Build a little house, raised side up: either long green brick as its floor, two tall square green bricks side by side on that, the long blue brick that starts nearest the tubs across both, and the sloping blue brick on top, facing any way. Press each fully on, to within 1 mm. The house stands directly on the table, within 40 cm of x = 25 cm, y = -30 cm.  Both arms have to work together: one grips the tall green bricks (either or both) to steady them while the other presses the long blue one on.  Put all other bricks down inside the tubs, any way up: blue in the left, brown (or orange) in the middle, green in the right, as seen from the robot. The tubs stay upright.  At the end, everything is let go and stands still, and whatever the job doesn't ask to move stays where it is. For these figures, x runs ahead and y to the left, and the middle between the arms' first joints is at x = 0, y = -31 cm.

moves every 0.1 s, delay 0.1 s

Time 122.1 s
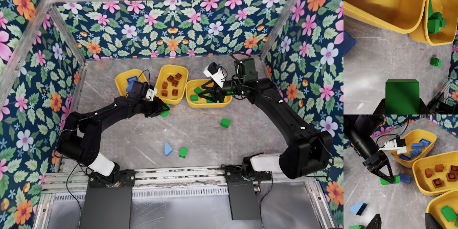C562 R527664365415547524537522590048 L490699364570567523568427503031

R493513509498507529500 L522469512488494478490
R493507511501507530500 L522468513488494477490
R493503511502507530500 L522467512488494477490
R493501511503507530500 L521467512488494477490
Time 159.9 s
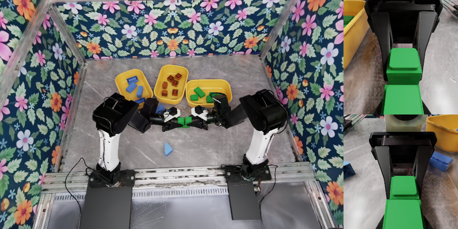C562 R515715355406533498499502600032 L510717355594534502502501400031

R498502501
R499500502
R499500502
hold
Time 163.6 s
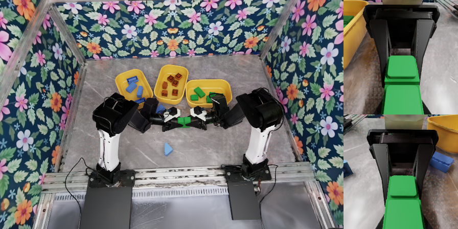C562 R514716355405532498498501600032 L510717355594534502502501400031

R503509500498502497490
R502508500498502497490
R502508499498502497490
R502508500498502497490
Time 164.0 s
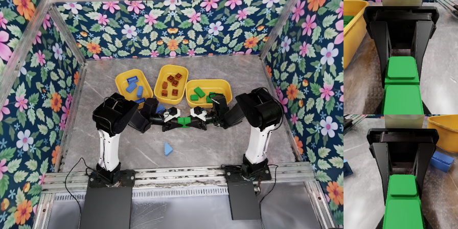C562 R514717355405532497498501600032 L510717355594534502502501400031

R503507500498502497490
R502507500498502497490
R502506499498502497490
R502505499498502498490
R502505499498502498490
R502504499
R502504499
R502504499
R501504499
R501503499
R501503499
R502503499
R502503499
R502503499
R501503499
R501503499
R501503499
R502503500
R502503499 L499501500500500500523
R501503499 L499501500500500500523
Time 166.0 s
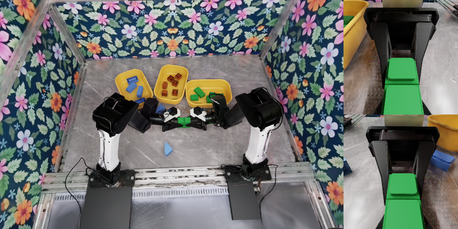C562 R514717355405533498498501600032 L510717355594534502502501400032

R501503499 L500500500500500500521
R501503499 L505484502504502495500
R502503500 L496475504506500494500
R502503500 L486472505507498494500
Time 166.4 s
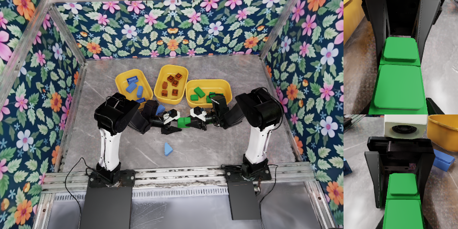C562 R514717355405532498498501600032 L508722354592539503505496400053

R502503500 L477459507507493495500
R501503499 L474448511508490495500
R501503499 L476454520507486497500
R501503499 L478468528504483499500
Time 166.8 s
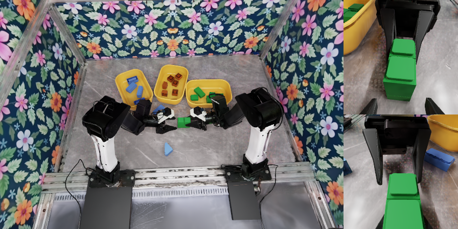C562 R514717355405532498498501600032 L500715355592539512513499401053

R501503499 L478487532500480501500
R501503499 L477495532498479502500
R501503499 L478494532500478502500
R502503499 L480490534501478502500
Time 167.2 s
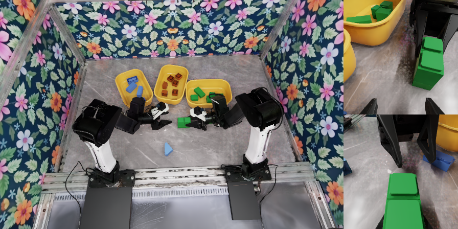C562 R514717355405532498498501600032 L493714362586544528532498405053

R502503499 L482488533502478502500
R501503499 L483486532503478501500
R501503499 L488484526504483499500
R501503499 L489484524505484499500
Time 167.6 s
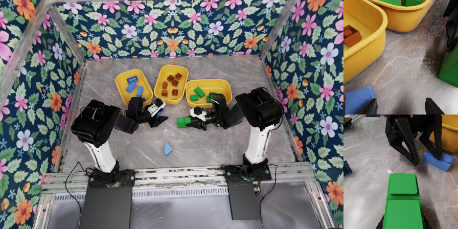C562 R514717355405532498498501600032 L487717368575551542551497414053

R502503500 L491482523505485499500
R502503499 L491483522505486499500
R501503499 L494483518505488498500
R501503499 L495484516504489498500
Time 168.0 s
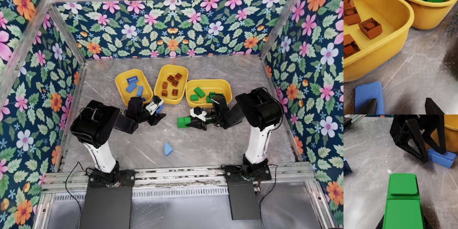C562 R514717355405532498498501600032 L483717372568553551561499420053

R501503499 L496485516504489498500
R502503500 L495485516504488498500
R502503499 L496486515503488499500
R501503499 L497486513503490498500
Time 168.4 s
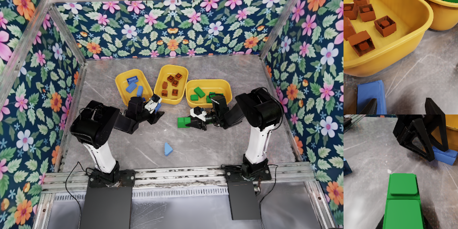C562 R514717355405532498498501600032 L481717375560555558569500428053

R501503499 L499486511503493498500
R501503499 L501485509504496497500
R502503499 L502485507504497497500
R501503499 L503485507504498496500
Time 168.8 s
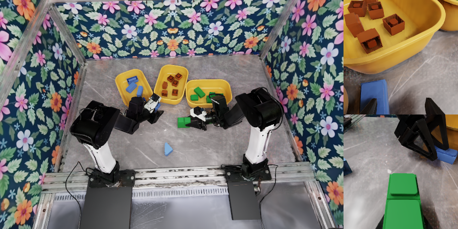C562 R514717355405532498498501600032 L479717376556556561573501432053

R501503499 L504485506504499496500
R501503499 L505483506505500496500
R502503500 L505483506505501496500
R502503500 L505484506505501497500
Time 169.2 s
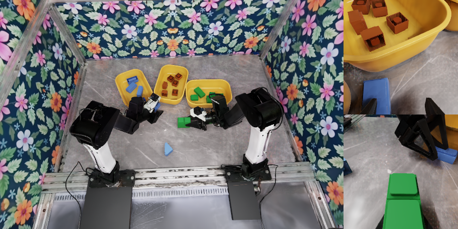C562 R514717355405532498498501600032 L479717377555556562575500434053

R502503499 L505488505504501498500
R501503499 L504492504503501498500
R501503499 L503494503
R501503499 L502495503
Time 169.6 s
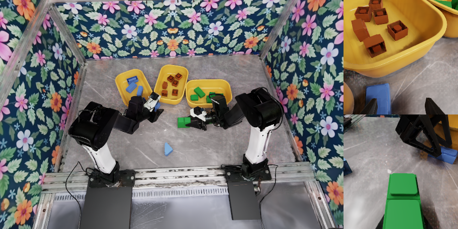C562 R514717355405532498498501600032 L479715378556553564575501434053

R501503499 L502497502
R501503499 L502499501
R502503499
R502503500
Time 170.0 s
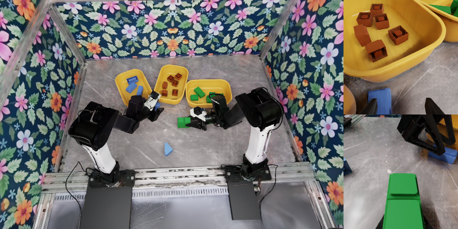C562 R514717355405532498498501600032 L480713379556552564575502434053

R501503499 L500502499
R501503499 L500502499
R501503499 L499502499
R502503500 L499502499
R501503499 L499502499
R501503499 L499502499
R501503499 L499502499
R502503500 L499491500502499499493
R502503500 L498480500504499497493
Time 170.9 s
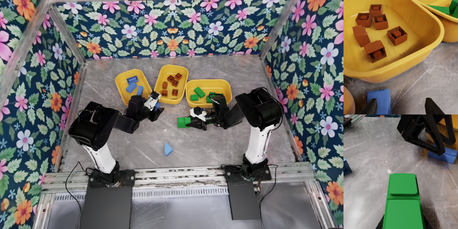C562 R514717355405532498498501600032 L480713378557552564574501433052

R501503499 L493479504504495497495
R501503499 L488483507502492498500
R501503499 L485504507498488500500
R501503499 L482519509495484502500
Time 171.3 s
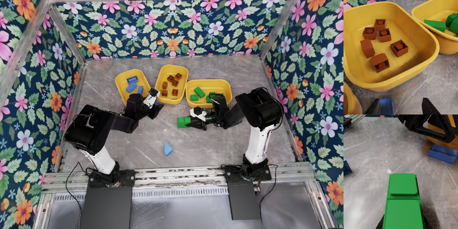C562 R514717355405532498498501600032 L480707380557546568576502435046

R501503499 L482527509494484503500
R502503499 L484531507493485504500
R502503500 L487524505495489504500
R501503499 L491518504497492504500
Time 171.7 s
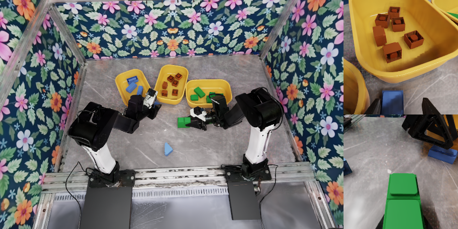C562 R514717355405532498498501600032 L476713382548551571583499445046

R501503499 L493516504498495503500
R501503499 L495517503497496503500
R502503499 L495514503498497503500
R501503499 L496511504499497503500
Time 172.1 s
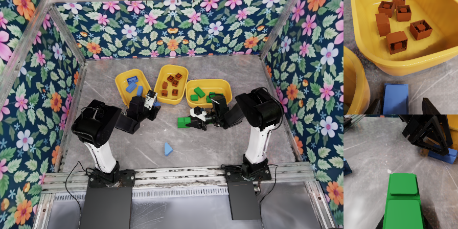C562 R514717355405532498498501600032 L475717382545554571585499447046

R501503499 L496511504499497503500
R501503499 L496512504498498503500
R502503500 L496513503498498503500
R502503500 L496510503499498503500
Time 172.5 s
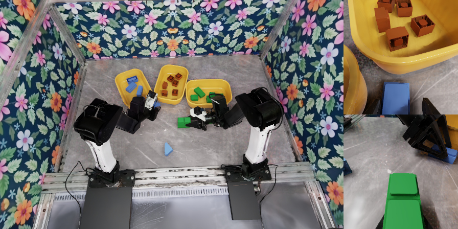C562 R514717355405532498498501600032 L475719382544556570585499447046

R501503499 L496509502499498503500
R501503499 L496507502499498503500
R501503499 L496506503500498503500
R502503499 L495506502500498503500
R501503499 L495507502499498503500
